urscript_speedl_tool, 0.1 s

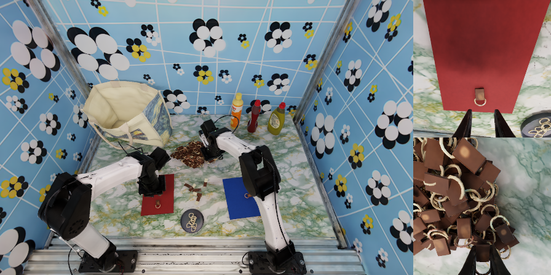R 9 841 571, -15 95 27, 88 0 47, 15. L -220 818 364, 0 100 -1, 99 0 17, 26. Camera 886, -1 77 63, 100 1 0

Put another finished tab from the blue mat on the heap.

speedl(in_tool([-0.006, -0.001, 0.012, 0.00, 0.00, 0.00]), a=5) # right
rq_move(227) # right
speedl(in_tool([-0.008, -0.006, 0.050, 0.02, 0.00, -0.02]), a=5) # left
rq_move(183) # left
